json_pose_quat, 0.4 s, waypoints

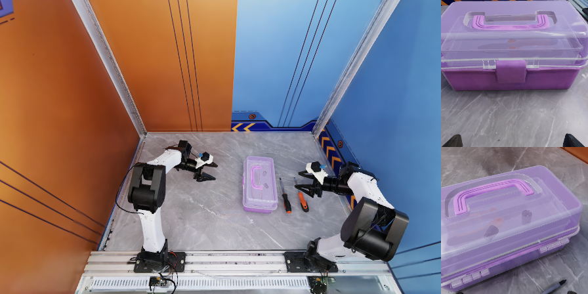R 283 -290 180, 42 79 -44, 88 -47 0, 69. L 352 91 141, -10 -93 -35, -99 12 -2, 70. Camera -126 57 880, 65 0 -76, 0 -100 0
{"right": {"position": [0.283, -0.290, 0.180], "rotation": [0.270, -0.728, -0.438, -0.454], "gripper": 0.069}, "left": {"position": [0.352, 0.091, 0.141], "rotation": [0.420, 0.543, -0.617, 0.383], "gripper": 0.070}}

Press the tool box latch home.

{"done": true}
